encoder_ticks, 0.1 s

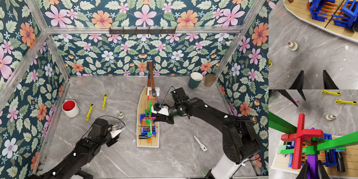R joints 22 99 67 -32 -45 -59, 312 -55 122, 1 76 -65, 100 1 2, 17. L joints -22 60 22 -5 12 37, 259 164 84, 58 -45 -67, -79 -52 -33, 36. Camera -107 72 900, 63 -1 -78, -1 -100 0
2297,3176,2806,1678,1538,1373,17,1802,2727,2301,1992,2180,2464,36

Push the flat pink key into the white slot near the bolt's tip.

2299,3173,2805,1677,1543,1379,3,1854,2705,2322,1845,2128,2366,37
